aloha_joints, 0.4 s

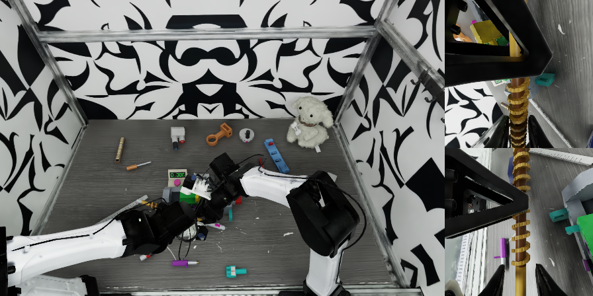R joints 38 105 67 -32 -49 -23, 222 32 105, -29 73 -62, 86 -9 -51, 33. L joints -60 76 46 -33 -38 57, 230 102 129, 70 -1 -71, -67 33 -67, 18. Camera -130 -47 861, 64 -1 -77, -1 -100 0
[-1.052, 1.322, 0.806, -0.575, -0.671, 0.997, 0.21, 0.669, 1.836, 1.167, -0.558, -0.847, -0.409, 0.37]

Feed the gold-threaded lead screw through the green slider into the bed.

[-1.049, 1.322, 0.806, -0.578, -0.669, 0.996, 0.06, 0.669, 1.839, 1.169, -0.558, -0.849, -0.409, 0.00]
